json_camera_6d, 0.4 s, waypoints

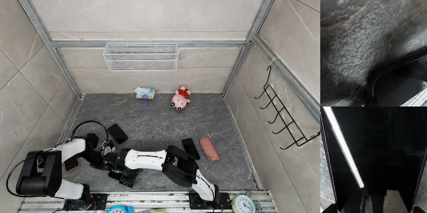R -145 375 810, 1 65 76, 31 -72 62, 72. L -282 345 842, 49 70 52, 81 -14 -57, 1. Camera 888, 0 -64 -77
{"right": {"position": [-0.145, 0.375, 0.810], "rotation": [-0.950, -0.230, 0.212, 0.313, -0.722, 0.618], "gripper": 0.072}, "left": {"position": [-0.282, 0.345, 0.842], "rotation": [0.330, -0.702, 0.631, 0.808, -0.136, -0.574], "gripper": 0.001}}

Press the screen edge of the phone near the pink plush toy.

{"right": {"position": [-0.145, 0.373, 0.807], "rotation": [-0.950, -0.224, 0.217, 0.311, -0.723, 0.616], "gripper": 0.070}, "left": {"position": [-0.276, 0.363, 0.853], "rotation": [0.355, -0.706, 0.613, 0.792, -0.122, -0.599], "gripper": 0.000}}
